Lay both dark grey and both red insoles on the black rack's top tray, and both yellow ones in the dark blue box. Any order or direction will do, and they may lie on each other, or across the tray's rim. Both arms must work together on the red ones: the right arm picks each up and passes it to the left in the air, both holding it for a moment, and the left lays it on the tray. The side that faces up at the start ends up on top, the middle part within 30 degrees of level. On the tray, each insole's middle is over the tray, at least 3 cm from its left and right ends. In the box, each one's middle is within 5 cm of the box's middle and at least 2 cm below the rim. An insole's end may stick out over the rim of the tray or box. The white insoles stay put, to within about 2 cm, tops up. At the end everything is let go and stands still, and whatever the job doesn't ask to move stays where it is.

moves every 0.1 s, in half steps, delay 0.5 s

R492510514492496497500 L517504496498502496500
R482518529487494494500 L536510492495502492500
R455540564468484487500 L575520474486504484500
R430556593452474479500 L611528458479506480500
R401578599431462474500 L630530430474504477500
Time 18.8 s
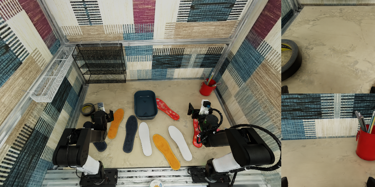C550 R589676377504508600600502496093 L427694374476544587597511521092

R388600586417456467500 L630534412471500479500
R383612547406452465500 L615534388469496485500
R386616516401450462500 L599532371470492491500
R393600471398446463500 L577518350475492499500
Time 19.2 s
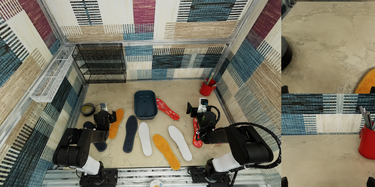C550 R585679385500517598600497501093 L439697371484549585599506515092

R395584442396442463500 L559506334481492504500
R409562408398442467500 L525486334494496510500
R422546388401444469500 L498472341505496515500
R450538384419456475500 L470454371519498514500
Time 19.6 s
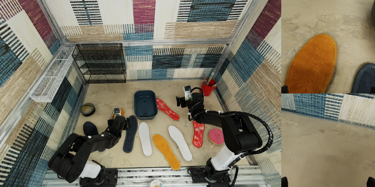C550 R567686401485550585596487525093 L465701356498562579600498504092

R472532393434468480500 L455442394530502512500
R492530418454480488500 L446444438531498507500
R499522445469488493500 L449448473529496506500
R497514467480494497500 L455460500523490505500
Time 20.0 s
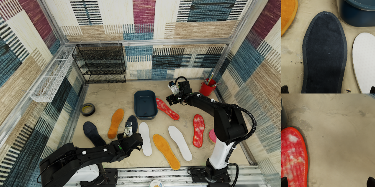C550 R550691399476581553583488555093 L480701329508567574600496493092

R493508481488496500500 L469468509517492506500
R490504489492496502500 L479474511513494506500
R491502492493496503500 L485478509511496505500
R490502494494498501500 L488478509511498505500
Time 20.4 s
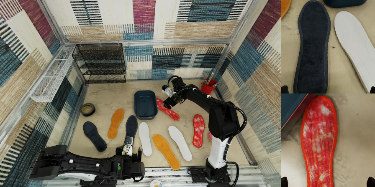C550 R548694388479593530575496567093 L479695313514560578599497485092

R493502493 L490480508511498505500
R495500497 L491482506508500505500
L495490504505500503500
L496496502
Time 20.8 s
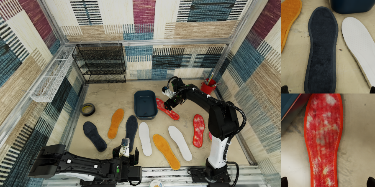C550 R548694386479594526574498567093 L476694313511558581599498488092

hold
hold
hold
hold
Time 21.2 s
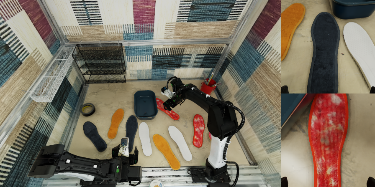C550 R547694385478595524573500568093 L475691314510555583599500489092

R498510503 L500512504496500502500
R496520507498500499500 L497520508493498503500
R487546513496502495500 L496544518486498503500
R479566518493502493500 L493566526481500504500
R476576520494502491500 L492588532478504505500
R478576520495504490500 L503594533478512501500
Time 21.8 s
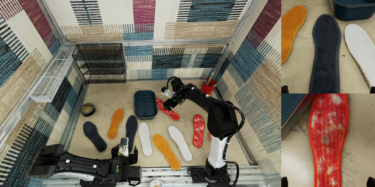C550 R547694385478595524573500568093 L475691314509554584599501489092

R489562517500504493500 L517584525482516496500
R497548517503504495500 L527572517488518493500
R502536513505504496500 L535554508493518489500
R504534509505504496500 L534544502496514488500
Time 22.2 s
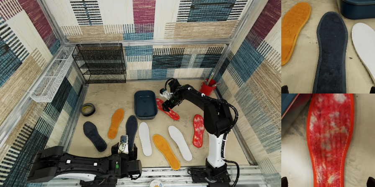C550 R544704386480596518573502569093 L471697319502558581600504495092

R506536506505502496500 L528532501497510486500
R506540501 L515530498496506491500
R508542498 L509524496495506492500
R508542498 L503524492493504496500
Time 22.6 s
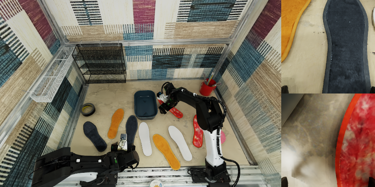C550 R542712388482597516573502568093 L469710322502564577599507491092

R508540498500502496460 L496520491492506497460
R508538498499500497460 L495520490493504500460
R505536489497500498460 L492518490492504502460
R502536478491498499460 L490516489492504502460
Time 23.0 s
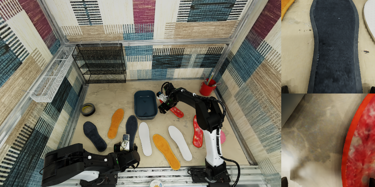C550 R542713389482597518574501568093 L473712324507562578599502489092

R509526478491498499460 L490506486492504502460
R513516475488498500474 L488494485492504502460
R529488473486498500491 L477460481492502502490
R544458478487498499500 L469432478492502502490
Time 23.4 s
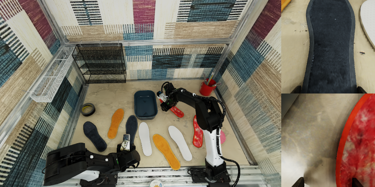C550 R543713391484596523574497567046 L474712324508562578599501489062

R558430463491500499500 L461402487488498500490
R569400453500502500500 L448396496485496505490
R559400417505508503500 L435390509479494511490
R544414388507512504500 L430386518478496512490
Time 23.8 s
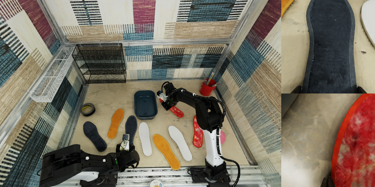C550 R543713391483596522574498567000 L472709323508562578599501488062

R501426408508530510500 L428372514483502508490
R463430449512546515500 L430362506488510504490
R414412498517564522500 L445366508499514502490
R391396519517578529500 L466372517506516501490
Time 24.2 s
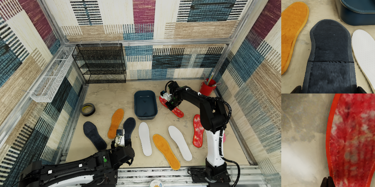C550 R551704385484597518576500566000 L468687325511560579599490494062

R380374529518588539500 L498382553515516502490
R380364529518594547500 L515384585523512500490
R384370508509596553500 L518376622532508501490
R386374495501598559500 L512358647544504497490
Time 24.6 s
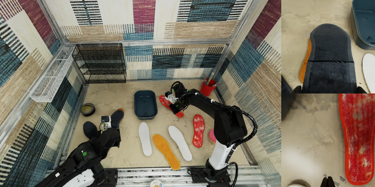C550 R547694373482596523584503554000 L452661329502561580599490505062

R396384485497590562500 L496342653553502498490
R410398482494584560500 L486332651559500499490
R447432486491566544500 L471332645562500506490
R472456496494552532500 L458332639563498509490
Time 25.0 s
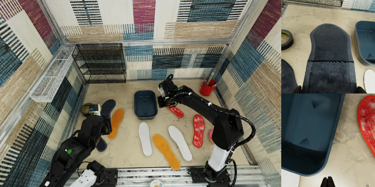C550 R524673376473587540596520521000 L448645338498557582600494507062

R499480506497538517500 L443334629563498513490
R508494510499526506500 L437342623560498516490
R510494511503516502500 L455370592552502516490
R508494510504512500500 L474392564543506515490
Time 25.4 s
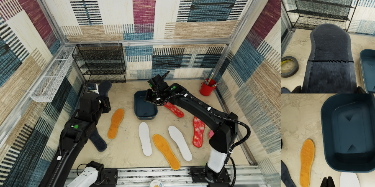C550 R504655372463578550587549488000 L442629360490544589599496513062

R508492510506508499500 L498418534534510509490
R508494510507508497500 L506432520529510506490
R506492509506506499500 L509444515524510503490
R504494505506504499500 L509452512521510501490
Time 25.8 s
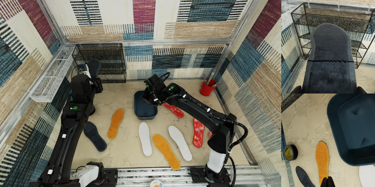C550 R503653371463578551580554475000 L429613378478525594597500523062

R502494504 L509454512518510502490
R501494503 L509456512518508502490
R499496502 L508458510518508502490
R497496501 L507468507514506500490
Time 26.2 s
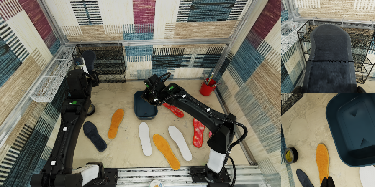C550 R504653372466578553580554473000 L428608381478518596598502522062

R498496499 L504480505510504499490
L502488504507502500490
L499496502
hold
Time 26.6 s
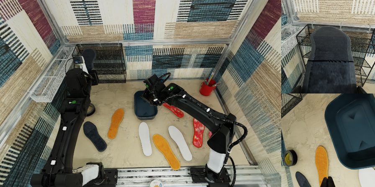C550 R504653373467577554580553473000 L428605382480514597598502520062

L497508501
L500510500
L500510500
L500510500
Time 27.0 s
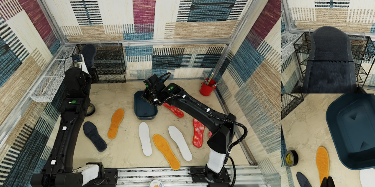C550 R504653373466577555580554473000 L429601383483509598598501517062

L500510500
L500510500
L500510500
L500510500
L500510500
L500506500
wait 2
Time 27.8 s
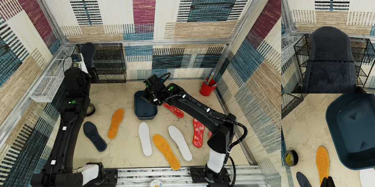C550 R504653373467577554580554473000 L429601383482508598598501518062

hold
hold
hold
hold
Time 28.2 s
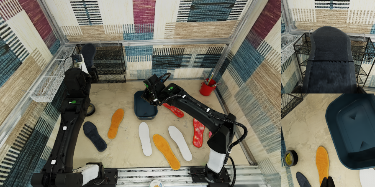C550 R504653373467577554580554473000 L429602383482509598598501518062

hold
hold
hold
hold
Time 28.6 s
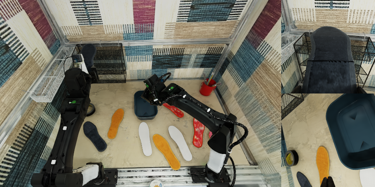C550 R504653373466577555580554473000 L429602383482509598598501517062

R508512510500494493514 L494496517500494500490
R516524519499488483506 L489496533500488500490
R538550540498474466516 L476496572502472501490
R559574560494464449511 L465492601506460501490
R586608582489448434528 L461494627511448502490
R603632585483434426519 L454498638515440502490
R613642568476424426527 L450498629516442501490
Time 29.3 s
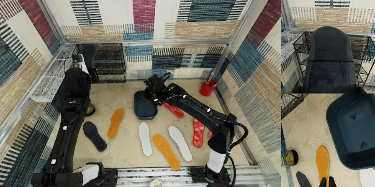C550 R504653373466577554581553476009 L428604385481511598598501519062

R614634555470418432518 L447494615518446502490
R619628539466410441528 L445488593517456499490
R625626533462404448519 L446484579515466498490
R625620519457408459528 L452496562510474495490
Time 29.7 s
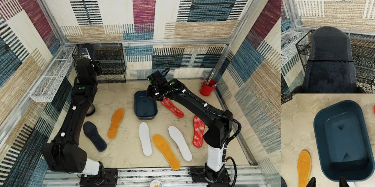C550 R515663384477585548595531491037 L425609405462514592593506538062

R615612508456414468518 L455516550503480492490
R585588492462430481512 L461532532494486491490
R557566481469444490500 L470542521489490491490
R529542480477464495500 L481536512489494491490
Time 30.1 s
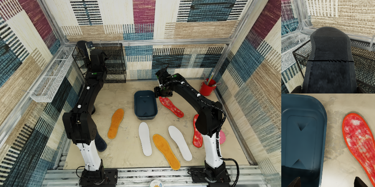C550 R535680394490595530597502525072 L419613425444510582583506556062

R508530486484478499500 L487526506493496493490
R502528489486488500500 L491516504497496493490
R502530489486494500500 L492510502
R503532488486496500500 L492506502500498496521
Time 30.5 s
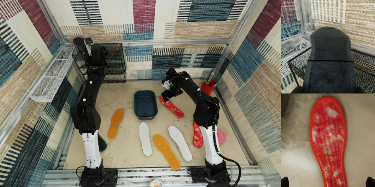C550 R552692397496599513583496555092 L414615432438511578579503562062

R505532489486498500500 L492506502499498497521
R504528490488500500500 L492506505499498497519
R503516492491500499500 L493504503
R502504497 L505504496
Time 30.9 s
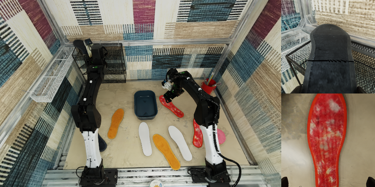C550 R552692397496599512578496562092 L413617432438515577578504562062

R502496501 L517504485
R502496501 L539496461
L556486436
L587484413495504504500
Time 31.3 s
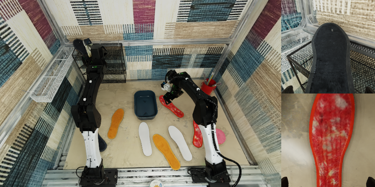C550 R552696395496600506577499564092 L412616432437515577578502563081

L609478405497510508500
L625476406502520513500
L633468408507528516500
L640470408509536520500
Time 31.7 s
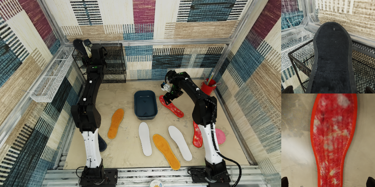C550 R552696395496600505577500564092 L414618429436516575577502564081

L645476407510542522500
L642486397510544525505
L636492391512546526505
L623500381514548527500
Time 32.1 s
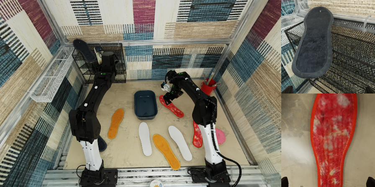C550 R552696395496600505577500564092 L435623417444520581583510555081

L616502374516548527500
L602508366519550526500
L594510361520550524500
L577518354523550524500
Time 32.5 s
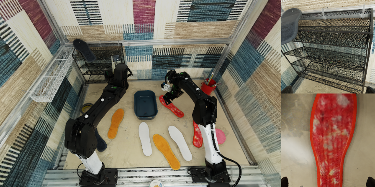C550 R552696395496600505577500564092 L459627403463516592592522533085

L567524351524550522500
L550532348527550521505
L539538347528550520505
L522538358529546518505
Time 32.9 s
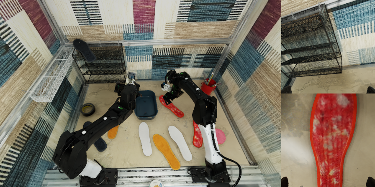C550 R552696395496600505577500564092 L478635383487512598593536508085

L511536368528542515500
L504518403525532509500
L498504431521522504500
L496486465518512497500
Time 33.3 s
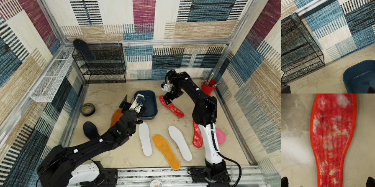C550 R552696395496600505577500564092 L488646359513506599586549485089

L497482479512508496500
L497484486509506496500
L497488489508504495500
L497490489505504496500
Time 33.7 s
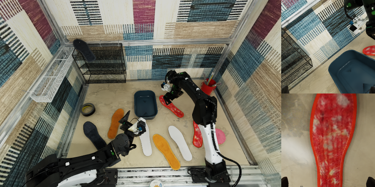C550 R552696395496600505577500564092 L490655342531500595577558474091

L497492489505504496500
L499496490
L500498493
hold
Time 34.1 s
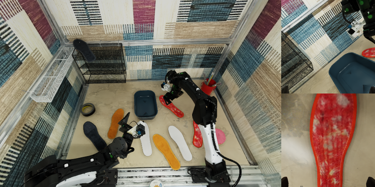C550 R552696395496600505577500564092 L490653341533497594577559475091

hold
hold
hold
hold
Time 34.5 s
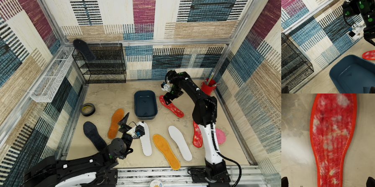C550 R552696395496600505577500564092 L489653339534495594577558475091

R502510501
R502520501
R506548499500502500500
R508568498
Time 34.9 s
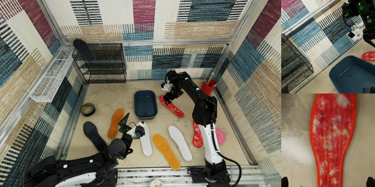C550 R552696395496600506577500564092 L489652339534494594578558475091

R508574498502504501500
R505562510508504503500
R501544517511504505500
R497532520511504505500
R497524517510504504500
R498524511508502503500
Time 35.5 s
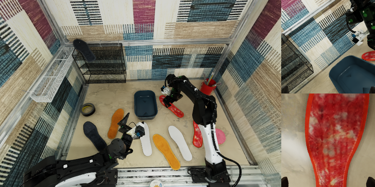C550 R554708392497600501577502563092 L489652339534494594578558475091

R499528506
R500532504
R500532504
R499532502
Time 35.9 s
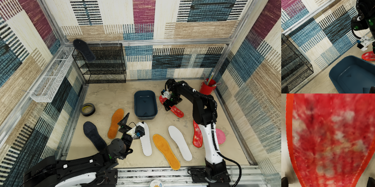C550 R554714393497600504578500563092 L489652339534494594578558475091

R498532499499500502460
R498530499497500501460
R500530496496500500460
R501528494496500500460
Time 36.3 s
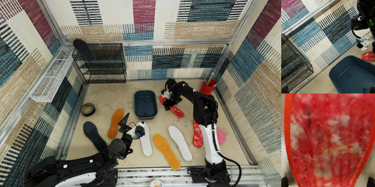C550 R554714394496600506578499562092 L489652339534494594578558475091

R500516496496502500460
R499504497496502500460
R498474499
R494444501
